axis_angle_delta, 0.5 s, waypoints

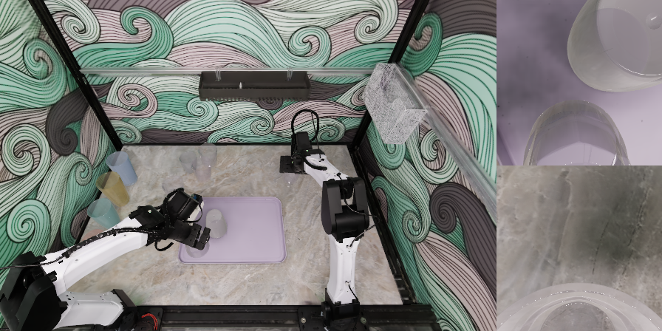R 537 -238 81, 55 3 -83, -3 -100 -6, 82. L 233 125 106, 33 -20 -92, -37 -93 7, 96. Camera -129 -58 877, 65 0 -76, 0 -100 -1

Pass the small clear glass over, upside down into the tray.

right position: -5.1 6.1 5.6; rotation: 0.97 0.15 -0.21 25.9; gripper: 6.7
left position: 2.9 -0.8 3.6; rotation: -0.98 0.19 0.11 21.5; gripper: 9.6
